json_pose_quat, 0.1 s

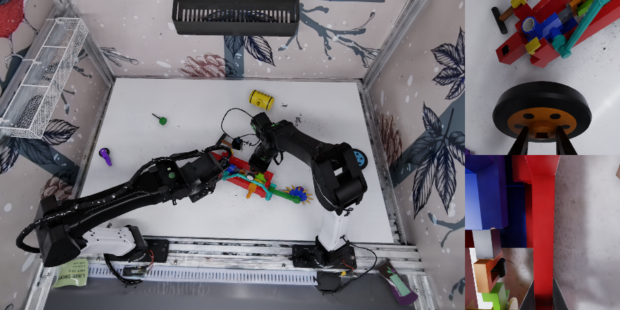R 292 -75 32, -9 31 -95, 89 -40 -21, 12. L 199 100 141, 44 -6 -90, -77 -54 -34, 25. Camera -100 -22 908, 45 3 -89, 4 -100 -1
{"right": {"position": [0.292, -0.075, 0.032], "rotation": [0.155, -0.836, -0.525, -0.046], "gripper": 0.012}, "left": {"position": [0.199, 0.100, 0.141], "rotation": [0.081, -0.851, 0.473, -0.213], "gripper": 0.025}}

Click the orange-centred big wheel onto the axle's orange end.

{"right": {"position": [0.293, -0.073, 0.031], "rotation": [0.154, -0.835, -0.526, -0.053], "gripper": 0.000}, "left": {"position": [0.189, 0.068, 0.145], "rotation": [0.075, -0.847, 0.409, -0.331], "gripper": 0.000}}
